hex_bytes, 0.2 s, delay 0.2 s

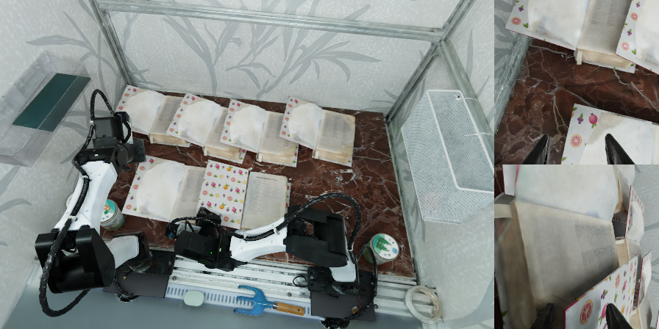R -125 833 337, -30 49 82, 25 -79 56, 44. L -342 734 517, -8 76 65, 99 0 12, 45. Camera 918, 2 84 54, 100 -2 0

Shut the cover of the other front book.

7D68E674D81E78E9CB869800800800800800800862
